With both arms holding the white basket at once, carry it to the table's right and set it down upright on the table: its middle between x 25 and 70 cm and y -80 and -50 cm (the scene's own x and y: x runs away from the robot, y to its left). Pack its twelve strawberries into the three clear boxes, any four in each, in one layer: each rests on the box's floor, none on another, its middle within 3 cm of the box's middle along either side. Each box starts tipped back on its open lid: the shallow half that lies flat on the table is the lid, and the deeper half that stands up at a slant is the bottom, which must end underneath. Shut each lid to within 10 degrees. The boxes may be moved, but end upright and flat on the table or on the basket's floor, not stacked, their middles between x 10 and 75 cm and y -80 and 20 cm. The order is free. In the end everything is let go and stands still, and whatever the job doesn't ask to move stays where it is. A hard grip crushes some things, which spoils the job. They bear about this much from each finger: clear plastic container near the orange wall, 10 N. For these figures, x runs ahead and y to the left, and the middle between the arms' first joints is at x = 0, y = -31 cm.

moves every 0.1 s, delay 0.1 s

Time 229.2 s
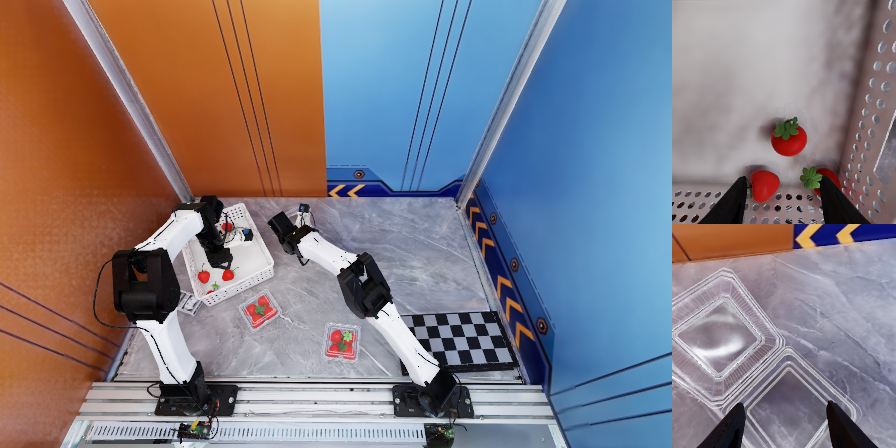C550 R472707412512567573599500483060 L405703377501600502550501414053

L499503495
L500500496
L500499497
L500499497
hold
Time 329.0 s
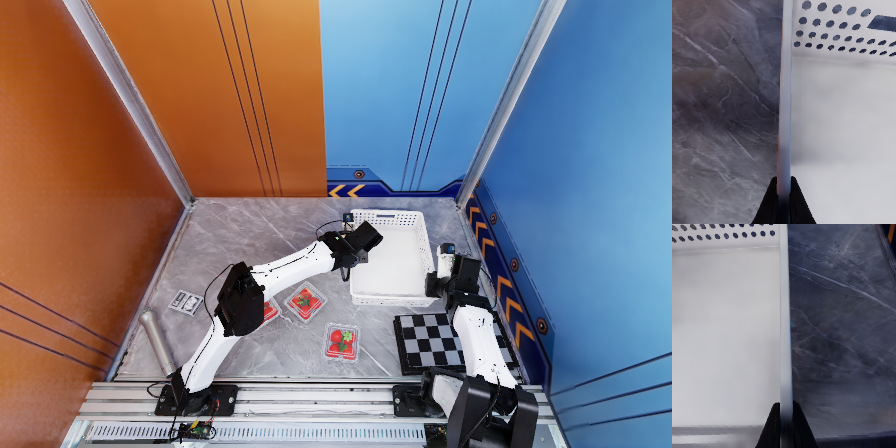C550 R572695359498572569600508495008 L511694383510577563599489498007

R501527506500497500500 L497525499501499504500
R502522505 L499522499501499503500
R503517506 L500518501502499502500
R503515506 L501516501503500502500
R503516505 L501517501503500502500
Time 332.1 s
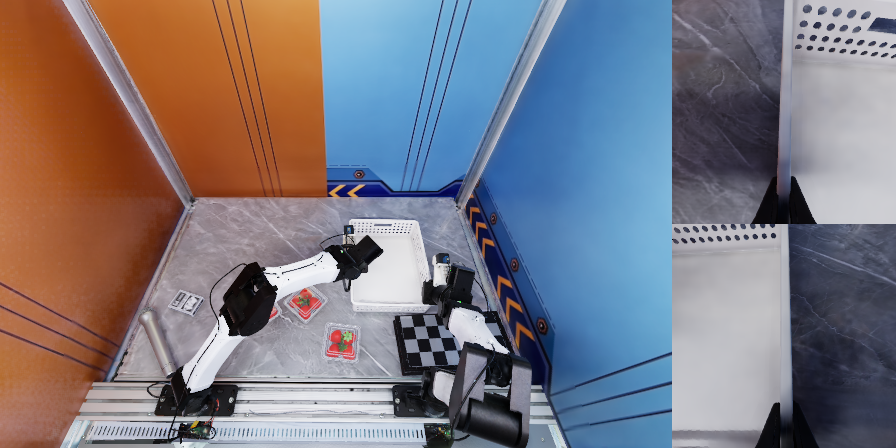C550 R572707361496571570600508499008 L511707384506575566600491501007

R500505497 L500502497
R500505497 L500502497
R500505497 L500502497
R500505497 L500502497
R500505497 L500502498
R500505497 L500502498
R499505497 L500502498
R499505497 L500501498
R500505497
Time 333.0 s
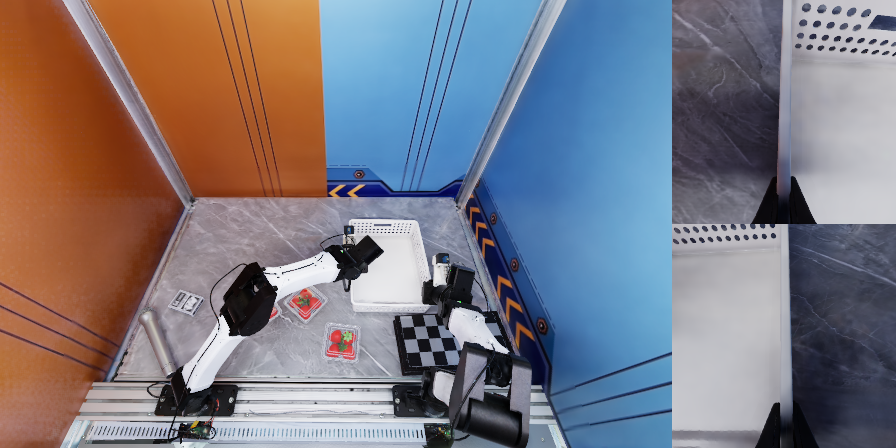C550 R572707361495571571600507499008 L510707384505576565600493501007

R501505497
R501505497
R500505497497501501533 L500500500500500499533
R500505497498501501533 L501500500500500499533
R500504497498501501520 L499499503501498498520
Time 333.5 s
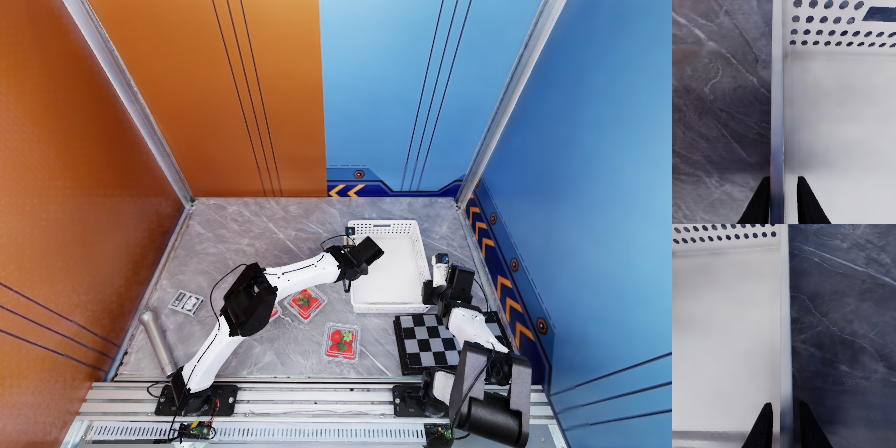C550 R572708361495572569600507500040 L513708381508577563600493496039

L492498510502495498500
R501489496 L488489509502495499500
R501479493 L489480504502495499500
R502465487 L491467495502496499500
R503454485 L492452487502496498500
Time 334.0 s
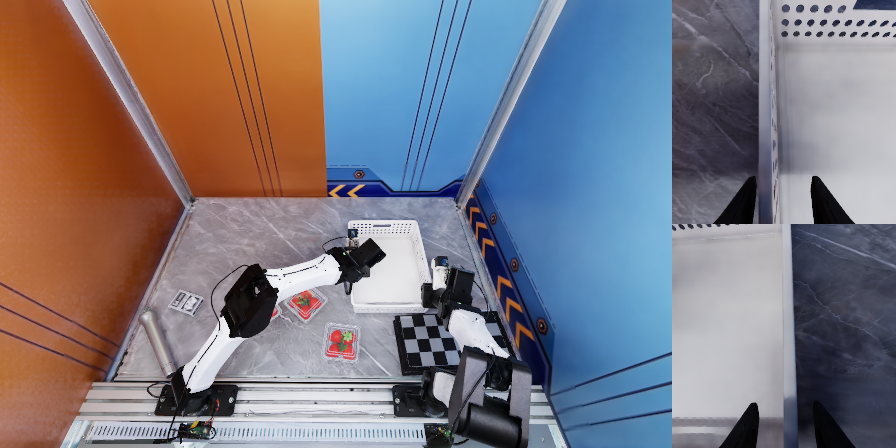C550 R571706357495573568600507499040 L512708380506578562600495496040

R502451483 L493438484503496497500
R499454480 L496427483505497496500
R496473483498498502500 L497439488505497496500
R495487488497498503500 L493459494504496498500
R495497493497498503500 L491477499503496499500
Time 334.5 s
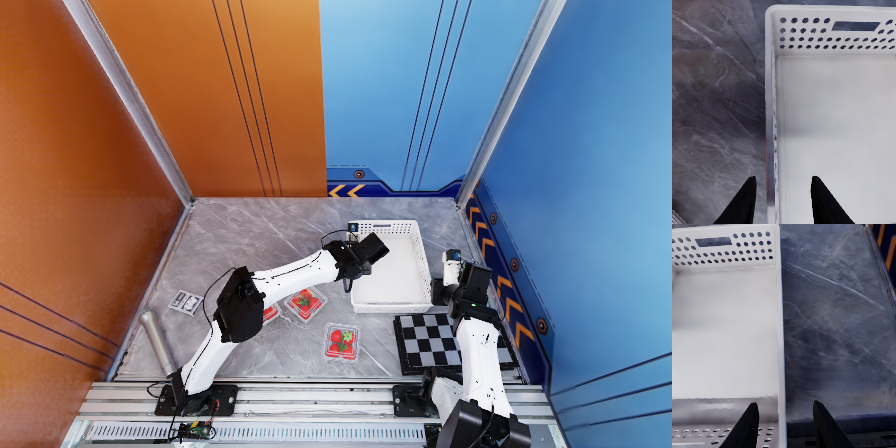C550 R573691352498572570600505498040 L513693374509578562600492495040

R497496498 L491485501503496500500
R498492501 L492484502503496499500
R499490503503499501500 L493484502504496499500
R499490504503499501500 L494484502503497498500
R500492503 L496485502503498498500
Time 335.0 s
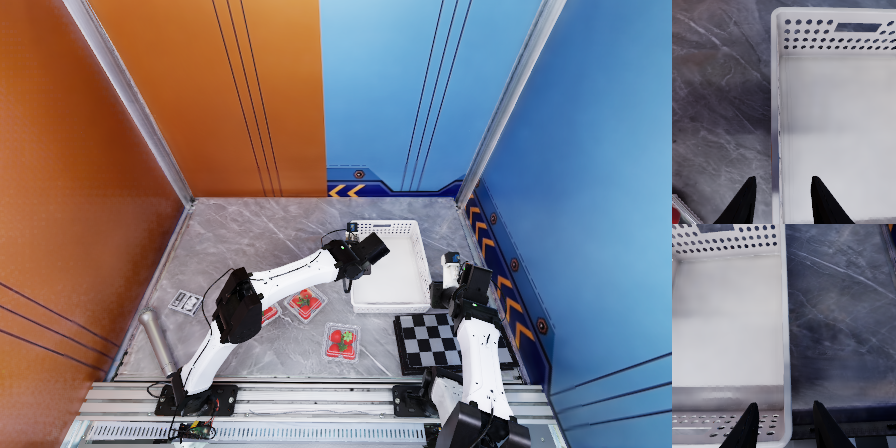C550 R572692351496573568600507499040 L511692374506578563600494498040

R499495502 L498489502
R500498501 L499496501
L499503501
L500504500
L500504500
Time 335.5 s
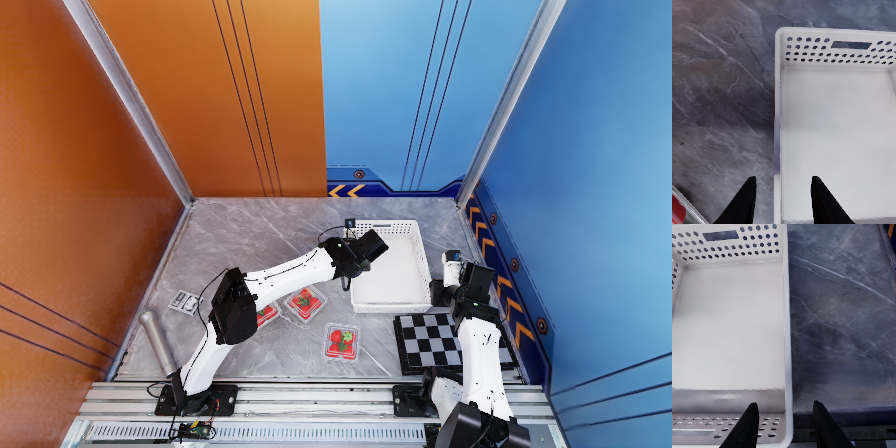C550 R572691351495572569600508499040 L511688374507576565600492499040

L500504500
L500504500
L500504500
L500504500
L500504500
L500504500
L500503501
L501502501
L501502501
L501502500
L501502500
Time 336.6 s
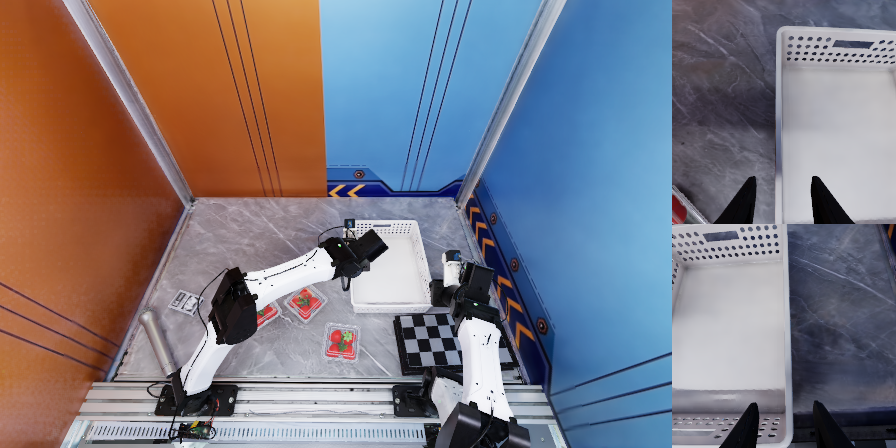C550 R572691351495572569600508499040 L510689374507576565600492499040

L501502500
L501502500
L501502500
L501502500
L501502500
